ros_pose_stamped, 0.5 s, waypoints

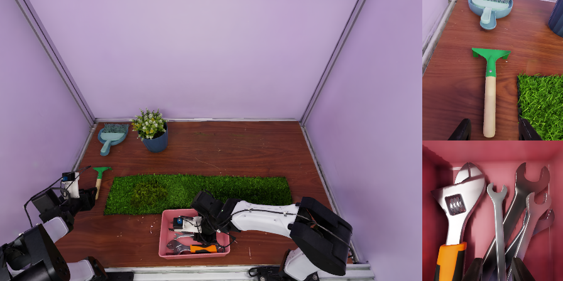R 143 -3 43, 0 45 -89, 100 -1 0, 27. L 304 419 78, 84 -3 -54, 3 -99 10, 46. Camera -108 -41 859, 64 -3 -76, -3 -100 1
right_pose: {position: {x: 0.1431, y: -0.0026, z: 0.0426}, orientation: {x: -0.691, y: -0.685, z: -0.162, w: 0.164}}
right_gripper: {position: 0.0269}
left_pose: {position: {x: 0.3042, y: 0.4187, z: 0.0783}, orientation: {x: 0.877, y: 0.039, z: 0.477, w: 0.036}}
left_gripper: {position: 0.0463}

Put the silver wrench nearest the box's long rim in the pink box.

right_pose: {position: {x: 0.1433, y: -0.0027, z: 0.1327}, orientation: {x: -0.692, y: -0.685, z: -0.161, w: 0.164}}
right_gripper: {position: 0.0278}
left_pose: {position: {x: 0.3042, y: 0.4186, z: 0.0781}, orientation: {x: 0.878, y: 0.039, z: 0.476, w: 0.037}}
left_gripper: {position: 0.0461}
